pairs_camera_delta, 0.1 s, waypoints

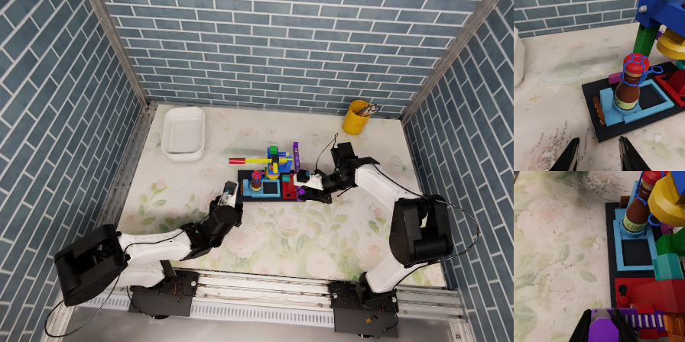R 152 78 898, -72 35 59, 0 -86 51, 20. L -75 88 883, 25 -52 81, 95 28 -12, 38. Camera 911, 2 -51 -86

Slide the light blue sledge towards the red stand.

R: position x=+0 y=+0 z=+0 rotation rx=-0.1 ry=+0.4 rz=+0.3 grip=-1 | L: position x=+8 y=-16 z=+30 rotation rx=+5.2 ry=-1.9 rz=-9.0 grip=-26
